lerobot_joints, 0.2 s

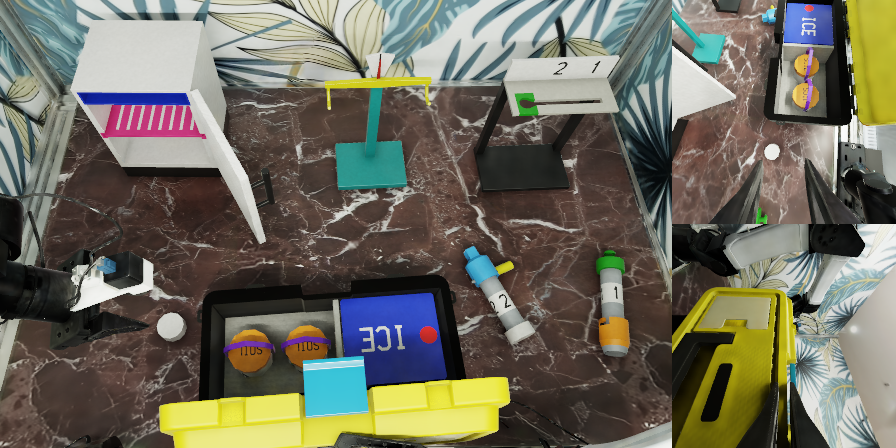R joints 111 42 25 21 49 -95, 33 -16 288, 48 88 3, -4 -1 100, 12. L joints 15 73 71 -91 40 97, 199 246 214, 9 -63 -77, -99 -15 0, 42. Camera -3 -2 843, 45 0 -89, -1 -100 0
{"right_j1.pos": 110.9, "right_j2.pos": 42.1, "right_j3.pos": 24.6, "right_j4.pos": 20.5, "right_j5.pos": 49.3, "right_j6.pos": -95.1, "right_grip.pos": 12, "left_j1.pos": 14.5, "left_j2.pos": 73.0, "left_j3.pos": 70.6, "left_j4.pos": -91.0, "left_j5.pos": 39.8, "left_j6.pos": 96.9, "left_grip.pos": 44}

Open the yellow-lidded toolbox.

{"right_j1.pos": 114.4, "right_j2.pos": 44.4, "right_j3.pos": 20.1, "right_j4.pos": 30.7, "right_j5.pos": 53.5, "right_j6.pos": -100.2, "right_grip.pos": 3, "left_j1.pos": 14.5, "left_j2.pos": 73.0, "left_j3.pos": 70.6, "left_j4.pos": -91.0, "left_j5.pos": 39.8, "left_j6.pos": 96.9, "left_grip.pos": 45}
